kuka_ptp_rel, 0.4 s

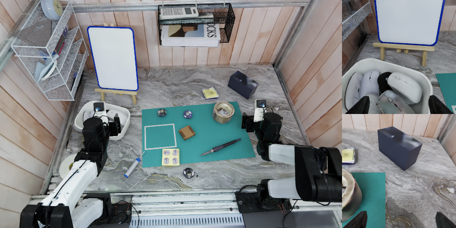R joints -6 77 15 38 3 -8, 349 -348 94, 91 -14 -40, -10 -99 13, 80. L joints -6 59 24 15 -8 1, 344 291 164, 93 3 -36, 1 -100 -6, 71. Camera -141 43 871, 56 -2 -83, -7 -100 -2

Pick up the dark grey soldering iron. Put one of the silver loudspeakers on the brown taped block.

R: PTP_REL {A1 -7.62, A2 -4.53, A3 6.08, A4 -21.23, A5 -21.25, A6 -15.22}
R: GRIP(71.1)
L: PTP_REL {A1 -6.50, A2 6.37, A3 13.52, A4 -24.11, A5 13.84, A6 14.64}
L: GRIP(53.3)
